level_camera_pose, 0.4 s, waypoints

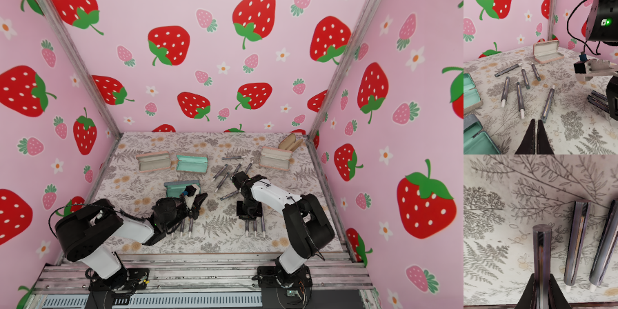R 90 851 361, -2 100 -7, 100 2 -5, 14. L -92 772 424, 70 17 69, 70 -1 -71, 3. Camera 893, 2 76 65, 100 -3 0
R522713340498600493600502495014 L477693356570517569570499429003

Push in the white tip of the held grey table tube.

R523718343499600501600501500000 L476693354570518569570499428003
